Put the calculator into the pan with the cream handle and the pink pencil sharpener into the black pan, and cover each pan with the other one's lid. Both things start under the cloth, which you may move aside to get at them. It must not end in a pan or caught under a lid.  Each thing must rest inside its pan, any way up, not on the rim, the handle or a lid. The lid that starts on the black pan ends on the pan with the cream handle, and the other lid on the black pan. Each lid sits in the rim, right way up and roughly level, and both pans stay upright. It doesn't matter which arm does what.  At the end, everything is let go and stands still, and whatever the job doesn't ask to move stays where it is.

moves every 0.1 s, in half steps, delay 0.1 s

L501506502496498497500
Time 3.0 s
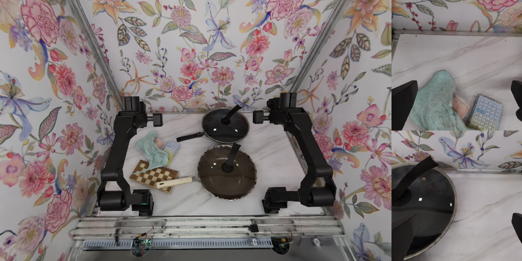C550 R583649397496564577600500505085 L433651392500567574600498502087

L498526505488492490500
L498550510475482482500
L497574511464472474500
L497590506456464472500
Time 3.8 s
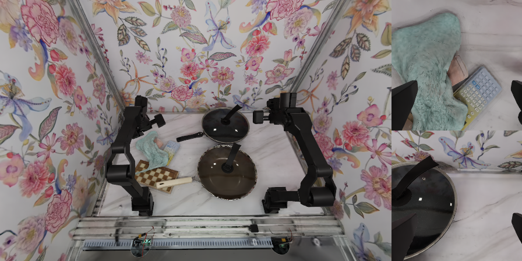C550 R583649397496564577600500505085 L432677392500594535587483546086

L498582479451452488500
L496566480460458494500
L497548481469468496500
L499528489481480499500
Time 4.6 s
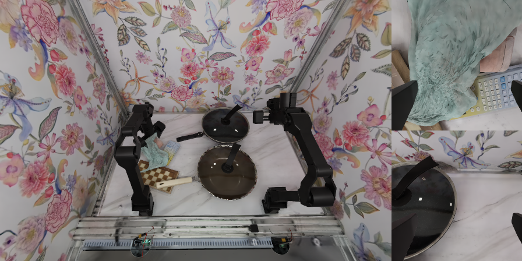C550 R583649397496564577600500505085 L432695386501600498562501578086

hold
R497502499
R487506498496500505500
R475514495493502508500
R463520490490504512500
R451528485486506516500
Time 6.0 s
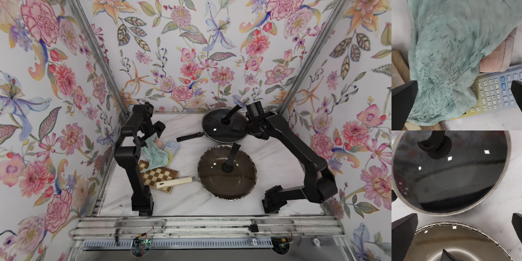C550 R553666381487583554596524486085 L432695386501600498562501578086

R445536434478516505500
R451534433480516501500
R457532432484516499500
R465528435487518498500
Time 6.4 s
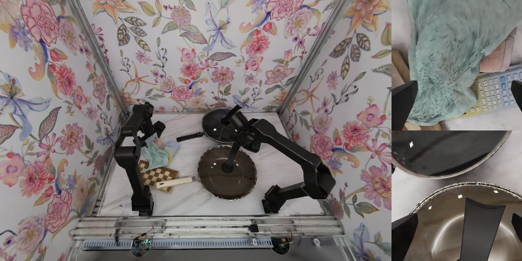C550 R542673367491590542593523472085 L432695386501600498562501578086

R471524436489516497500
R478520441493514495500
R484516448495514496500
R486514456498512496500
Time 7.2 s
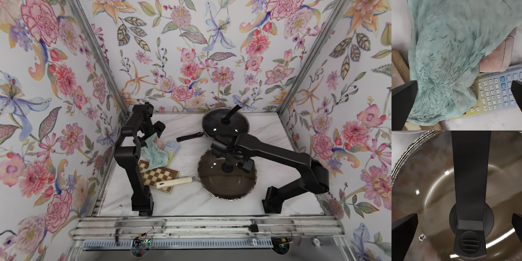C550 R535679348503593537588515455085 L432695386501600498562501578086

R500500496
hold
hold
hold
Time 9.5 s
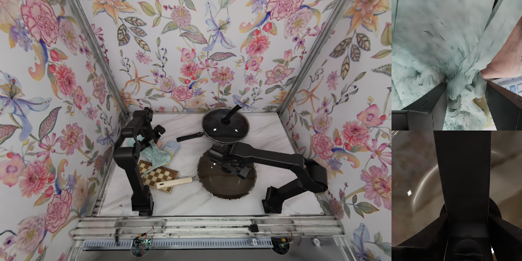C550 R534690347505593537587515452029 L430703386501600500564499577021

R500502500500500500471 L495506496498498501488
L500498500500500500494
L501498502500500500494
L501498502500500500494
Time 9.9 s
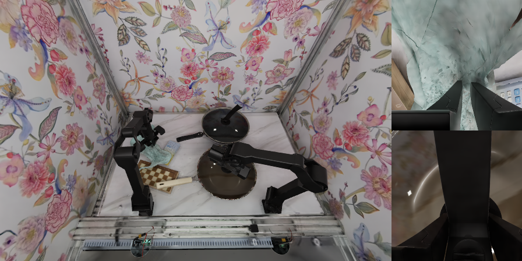C550 R534690347505593537587515452028 L430703385501600499563501577006

R505472502 L500484500
R513442502 L499468498
R541428510504508500490 L498452505504500500494
R575430517509514500490 L499444512508498498494
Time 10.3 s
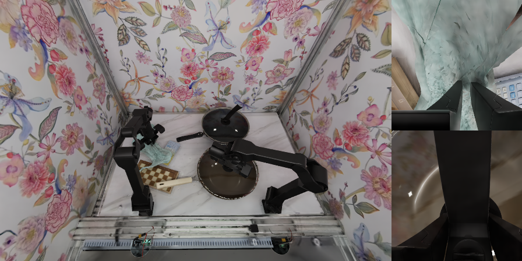C550 R536685347506593536586513451028 L430699386501600499563500577006

R590434525512518501490 L497438529515496499494
R595434526511518499490 L496436540520494499494
R596434524511518499490 L497436545524494499495
R596434524511516499490 L496436543524494499495
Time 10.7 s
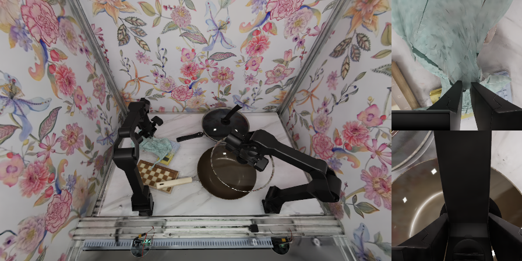C550 R553672351511591540580516442028 L429688392501600510561492579005

R596432524512516501490 L494436544524494499495
R596432524511516499490 L497434545524494499495
R595432522511518499490 L497436545524494499495
R595432525512518498490 L497434547524494499495
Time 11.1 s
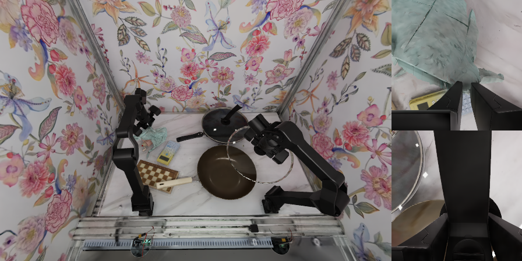C550 R572660356517588544572519434028 L428675401501596527558478579005

R596432524512518498490 L496436543524494499495
R596432524511518499490 L497436545524494499495
R595432522511516499490 L495436546524494499495
R594432523512516498490 L497434545524494499495
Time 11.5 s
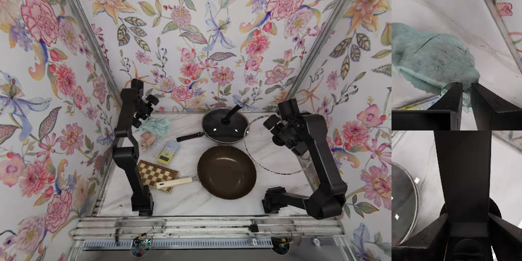C550 R591647361522586546564523426028 L427663410500591543554464576005

R596430524512518498490 L496436543523494497495
R596430524512518496490 L494436544524494499495
R556456516508508498490 L496464527513496500495
R518482504 L500488509
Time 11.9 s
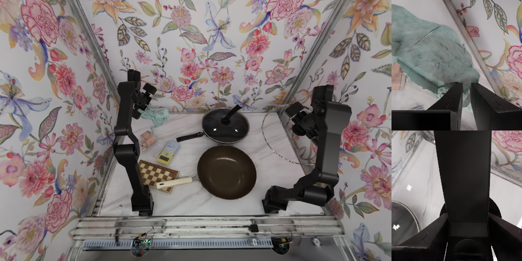C550 R610636366529583548555527421028 L426651419499583556551452571005

R498496501
R500494500
R500494500
R500492500
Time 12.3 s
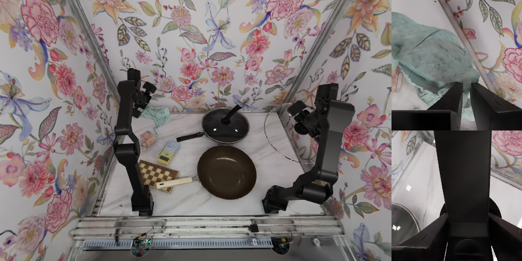C550 R610635366528583549555528421028 L426650420499582557551452571005

R500494500
hold
hold
hold
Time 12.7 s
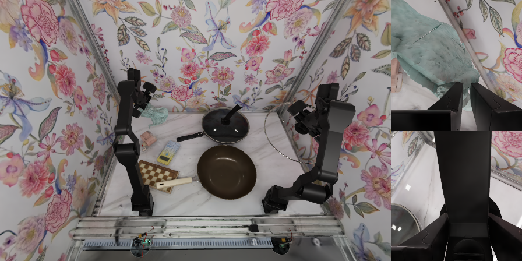C550 R610635366528582550555528422028 L426650420499582557551452571005

hold
hold
hold
hold
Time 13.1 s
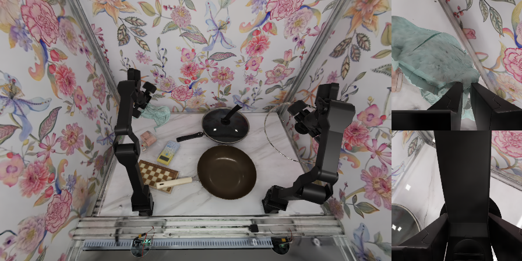C550 R610635366528582550555528422028 L426650420499582557551452571005

hold
hold
hold
hold
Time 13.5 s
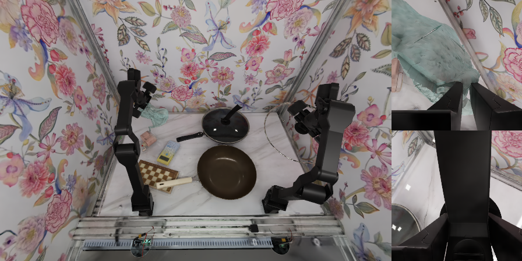C550 R610635366528582550555528422028 L427650420499582557551452571005

hold
hold
hold
hold
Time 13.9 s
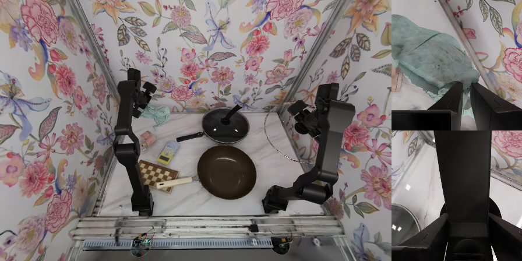C550 R610635366528582550555528422028 L427650420499582557551452571005

hold
hold
hold
hold
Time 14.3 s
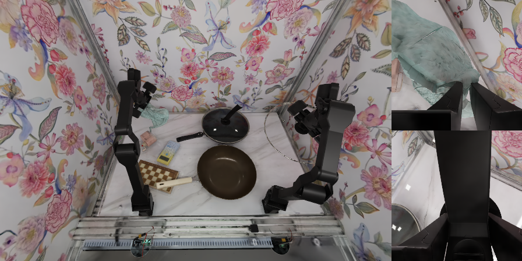C550 R610635366528582550555528422028 L427650420499582557551452571005

hold
hold
hold
hold
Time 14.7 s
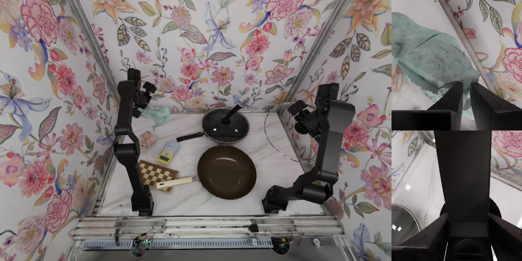C550 R610635366528582550555528422028 L427650420499582557551452571005

hold
hold
hold
hold
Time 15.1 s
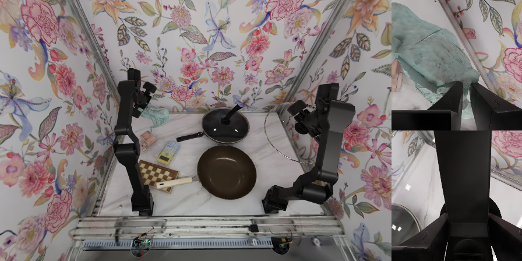C550 R610635366528582550555528422028 L427650420499582557551452571005

hold
hold
hold
hold
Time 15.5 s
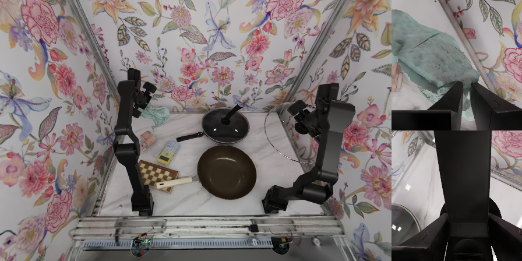C550 R610635366528582550555528422028 L427650420499582557551452571005

L498518517499498498495
L493566560498494496495
L490630605494490494495
L486680623492486493495
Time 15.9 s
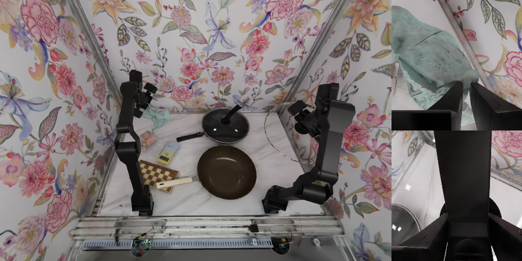C550 R610635366528582550555528422028 L426659427499583556548451573005

L489698612492486493495
L492680583494486494500
L496620548497492495500
L499550519
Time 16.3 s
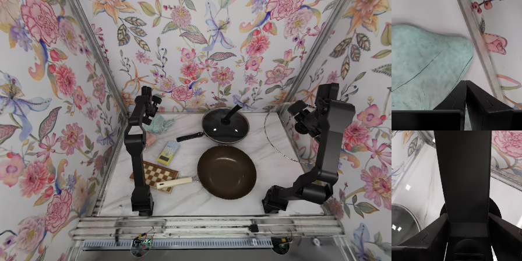C550 R610635366528582550555528422028 L424696445497586551539454580000

L500506504
L501496502
hold
hold
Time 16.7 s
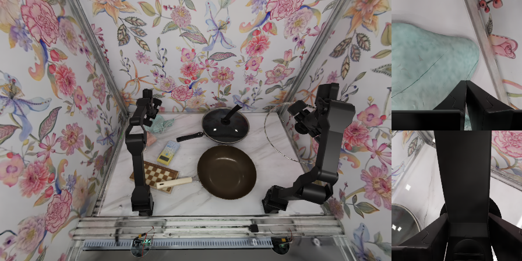C550 R610635366528582550555528422028 L423700447497586551537454581000

hold
L502472487500500500540
L503444476500500500540
L509442470500508504540
L515452474502516508540
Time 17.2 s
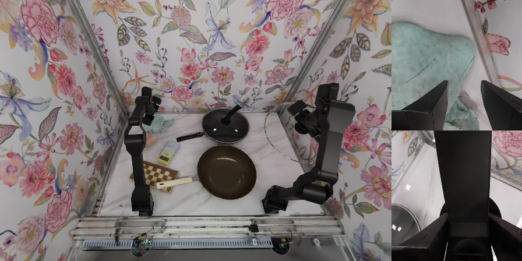C550 R610635366528582550555528422028 L424693444497586551538454580039

L520470474501524511538
L524476473501526511526
L517488484499516507505
L504496495
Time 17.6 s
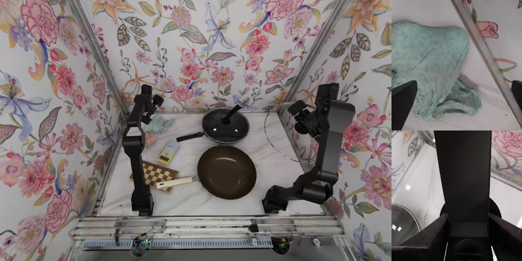C550 R610635366528582550555528422028 L428686439500585552553456573087

hold
hold
hold
hold
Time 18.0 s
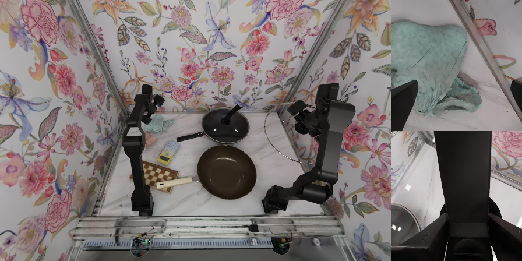C550 R610635366528582550555528422028 L428686439500586552554457572086

L502500499500502500500
L508500494501508502500
L511502483501514506500
L521504475501524511500
L526504468503530514500
L530506459504536516500
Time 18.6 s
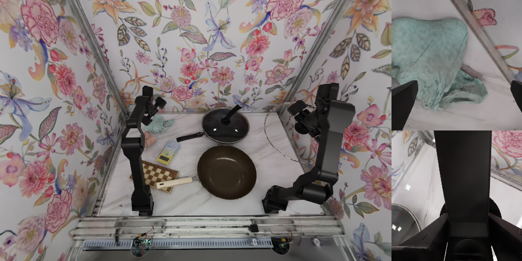C550 R610635366528582550555528422028 L431687435502585552564459565086

L535510450505540518500
L538514444506544520500
L537520437505546522500
L536522431507548521500
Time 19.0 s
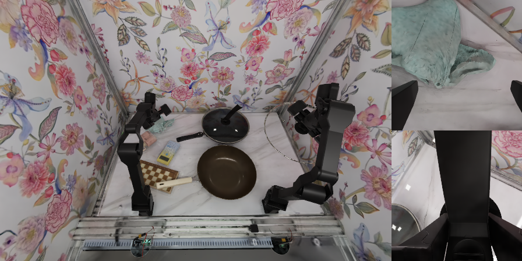C550 R610635366528582550555528422028 L438689425508584554584466542086

L535526425508548523500
L536530422509550522500
L535534420509548522500
L530534421509546522500
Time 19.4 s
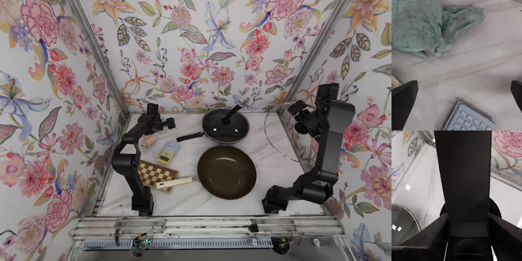C550 R610635366528582550555528422028 L445693410515583554597477509086

L526536421509544522500
L522534427510542519500
L519534433509538518500
L515532442507532514500
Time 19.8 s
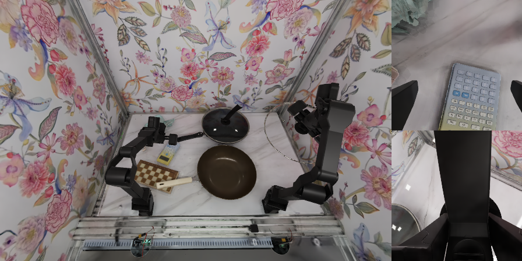C550 R610635366528582550555528422028 L450700394520581555597491478086

L511526453507526512500
L508520464506518508500
L505512479505512504500
L502504492
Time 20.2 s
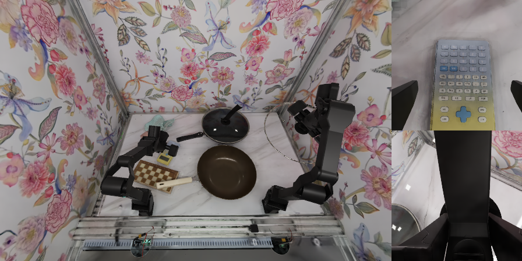C550 R610635366528582550555528422028 L452705386524580555592498462086

hold
hold
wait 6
L499510503
L498524501
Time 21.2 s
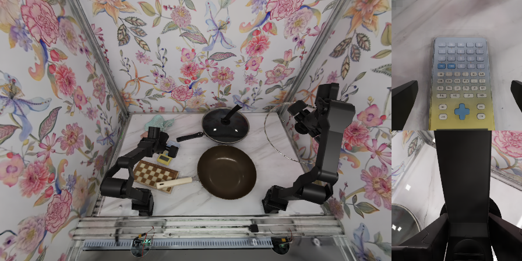C550 R610635366528582550555528422028 L452705385525580555592499460086

L500522500
L502522499
L500526500
L500524500
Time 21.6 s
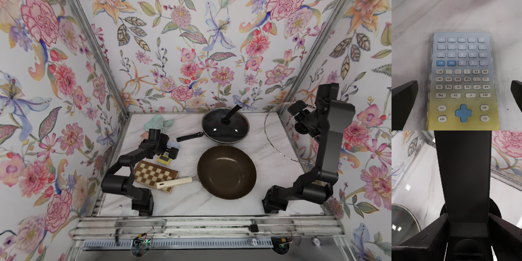C550 R610635366528582550555528422028 L452709385525580555592499460086

L498524501
L500528500
L502524499
L500522500
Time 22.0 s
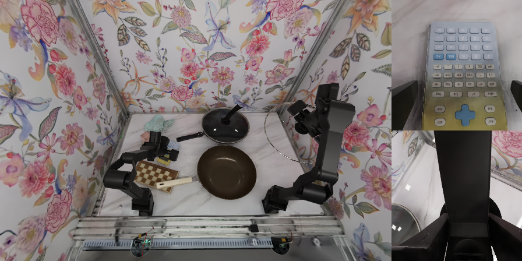C550 R610635366528582550555528422028 L452714385525580555592499460086

L500526500
L499524498
L500512500498500501494
L500504500500500500494
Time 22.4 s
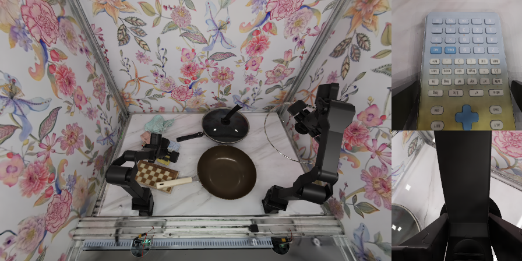C550 R610635366528582550555528422028 L452718385525580555592499460084

L500502500500500500488
L501504497498502501488
L499502498498500501488
L501504497497500499488
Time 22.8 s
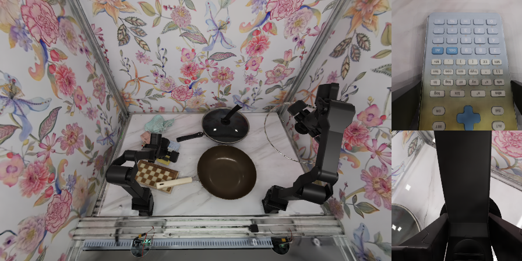C550 R610635366528582550555528422028 L452718385525579556592500460077

L501502497499500498494
L499502498500500500494
L496464497500500500494
L494428497498500501504
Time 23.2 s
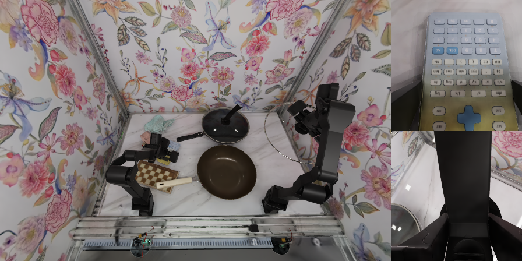C550 R610635366528582550555528422028 L452717385525580555592499460077

L480400504
L468394508
L461392507
L461392507
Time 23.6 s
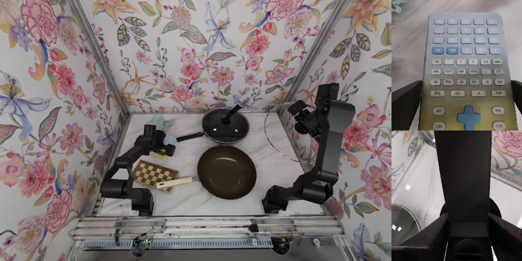C550 R610635366528582550555528422028 L447700386525581554592499460077

L463390506
L461390507
L477432503
L492474502
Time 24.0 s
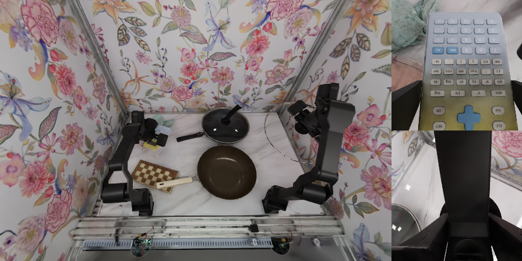C550 R610635366528582550555528422028 L440680387525580554592498460077

hold
hold
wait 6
L507500501501502502500
L527502504500508500500
